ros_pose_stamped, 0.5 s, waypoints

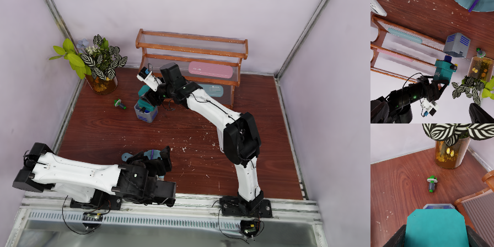R 402 128 216, 34 77 -54, 92 -40 0, 58. L 130 64 229, 86 -7 -50, -9 95 -29, 88. Camera -135 -40 883, 51 0 -86, 4 -100 2
right_pose: {position: {x: 0.4015, y: 0.1283, z: 0.2161}, orientation: {x: -0.731, y: -0.482, z: -0.404, w: 0.263}}
right_gripper: {position: 0.0581}
left_pose: {position: {x: 0.1299, y: 0.0639, z: 0.2286}, orientation: {x: -0.114, y: 0.858, z: -0.107, w: 0.489}}
left_gripper: {position: 0.0877}

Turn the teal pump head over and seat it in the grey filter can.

right_pose: {position: {x: 0.4330, y: 0.1581, z: 0.1907}, orientation: {x: -0.734, y: -0.483, z: -0.398, w: 0.265}}
right_gripper: {position: 0.0173}
left_pose: {position: {x: 0.1292, y: 0.0634, z: 0.2290}, orientation: {x: -0.111, y: 0.859, z: -0.106, w: 0.488}}
left_gripper: {position: 0.0879}
